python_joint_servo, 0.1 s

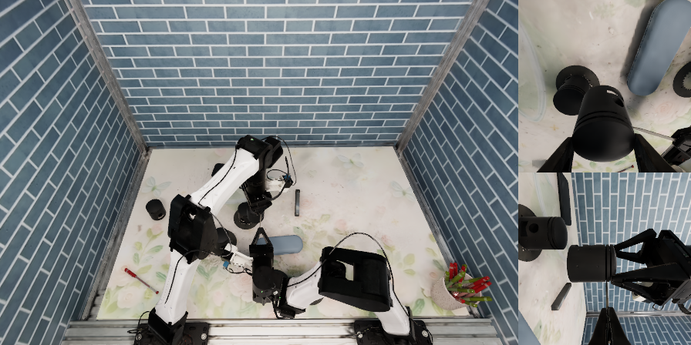R joints 77 121 50 73 75 -93, 254 55 141, 100 2 0, 0 3 100, 2. L joints -35 126 127 -92 0 36, 342 70 161, -1 1 -100, -94 -34 1, 56. Camera -130 62 889, 64 0 -77, -1 -100 0
right.servo_j([1.344, 2.120, 0.874, 1.267, 1.314, -1.620])
right.gripper.move(0.002)
left.servo_j([-0.608, 2.199, 2.209, -1.600, -0.003, 0.620])
left.gripper.move(0.056)

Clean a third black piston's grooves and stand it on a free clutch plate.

right.servo_j([1.344, 2.120, 0.874, 1.267, 1.316, -1.620])
right.gripper.move(0.000)
left.servo_j([-0.609, 2.200, 2.215, -1.604, 0.002, 0.382])
left.gripper.move(0.015)
